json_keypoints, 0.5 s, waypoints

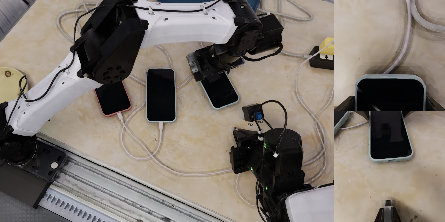R 236 -131 23, 63 52 -57, 63 -77 -1, 8. L 386 1 21, 26 29 -92, 72 -69 -1, 75. Camera -88 -94 702, 41 18 -89, 40 -91 0
{"right": {"points": [159.8, -193.9, 91.4, 226.6, -120.0, 23.0, 244.6, -142.0, 22.7]}, "left": {"points": [355.3, -33.1, 131.6, 420.2, -31.5, 20.1, 351.8, 34.1, 21.5]}}

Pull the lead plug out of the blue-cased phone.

{"right": {"points": [162.6, -191.3, 91.8, 231.4, -120.6, 22.8, 244.2, -135.9, 22.8]}, "left": {"points": [338.2, -49.6, 131.1, 394.3, -49.8, 16.9, 335.3, 10.6, 19.1]}}
